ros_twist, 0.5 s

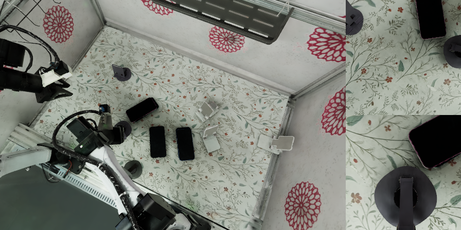R 204 116 139, 42 19 -89, 47 -88 4, 58. L 251 295 273, 39 -32 -86, -66 -75 -2, 31. Camera 161 -170 853, 27 13 -95, 43 -90 0

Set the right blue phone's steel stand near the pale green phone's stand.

right_twist: {linear: {x: -0.032, y: 0.026, z: -0.050}, angular: {x: -0.02, y: 0.06, z: 0.08}}
right_gripper: {position: 0.042}
left_twist: {linear: {x: 0.000, y: 0.000, z: 0.000}, angular: {x: 0.00, y: 0.00, z: 0.00}}
left_gripper: {position: 0.032}
